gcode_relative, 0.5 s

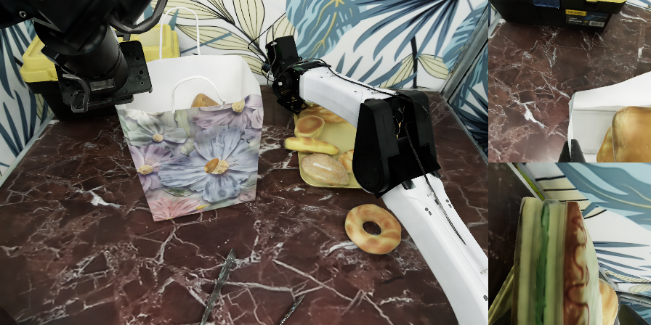R 654 -139 54, 74 -42 -52, 31 -48 82, 75. L 324 209 253, 58 22 -79, 36 -93 0, 2. Camera -36 11 511, 67 2 -74, 4 -100 1

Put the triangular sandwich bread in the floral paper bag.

T1 G91 G1 X0.0 Y2.9 Z-0.5 A-1.8 B0.0 C0.5 S69.5
T2 G91 G1 X-0.3 Y0.2 Z-0.3 A0.0 B0.0 C0.0 S0.0
